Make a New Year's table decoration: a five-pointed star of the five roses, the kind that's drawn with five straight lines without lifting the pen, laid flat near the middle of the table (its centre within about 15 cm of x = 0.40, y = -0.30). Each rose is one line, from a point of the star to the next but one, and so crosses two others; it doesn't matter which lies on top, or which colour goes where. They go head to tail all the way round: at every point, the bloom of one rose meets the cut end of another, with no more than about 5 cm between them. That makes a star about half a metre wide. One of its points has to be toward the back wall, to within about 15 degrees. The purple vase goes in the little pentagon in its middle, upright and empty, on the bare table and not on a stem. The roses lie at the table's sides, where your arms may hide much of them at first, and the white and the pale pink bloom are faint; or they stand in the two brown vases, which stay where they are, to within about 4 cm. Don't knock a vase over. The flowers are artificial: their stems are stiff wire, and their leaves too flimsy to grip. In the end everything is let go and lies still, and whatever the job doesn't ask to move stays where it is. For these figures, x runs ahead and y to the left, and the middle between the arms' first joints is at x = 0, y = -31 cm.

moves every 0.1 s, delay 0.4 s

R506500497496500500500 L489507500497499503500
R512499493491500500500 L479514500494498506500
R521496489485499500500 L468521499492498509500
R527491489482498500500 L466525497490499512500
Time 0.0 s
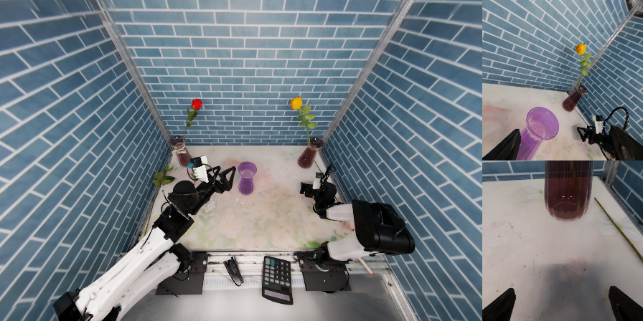C550 R606686361511550586599498488093 L487612336557500583568444453093

R528493485478496501500 L468529496489501513500
R524502479474495502500 L470532495487502514500
R521507474471494503460 L471529494487503514460
R520507472470494503460 L471525492488504513460
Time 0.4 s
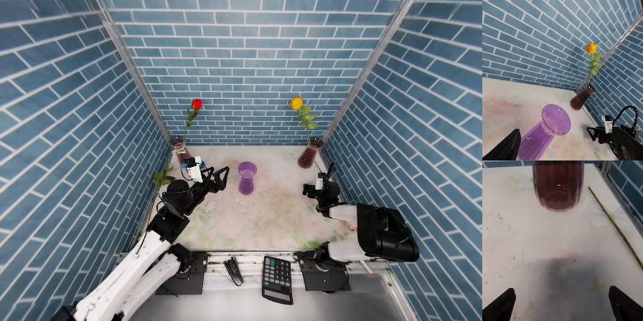C550 R613684358514559580599496485093 L477616337550508586574445462093

R521506472470494503471 L472520491490504513464
R521509470469494504490 L473518492490505513484
R520510468469495505495 L473519492490505513492
R521508467469495505500 L472518493490505513500
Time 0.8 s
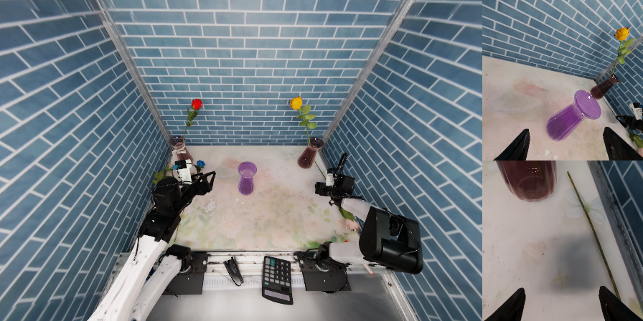C550 R624682355515575565599492486053 L463627337544527586582449474055

R522505467470496504500 L472522494489505513500
R522504466470496503500 L472521494489505513500
R516504469474497503500 L472520494490505513500
R511504471477497503500 L471519494491505513500
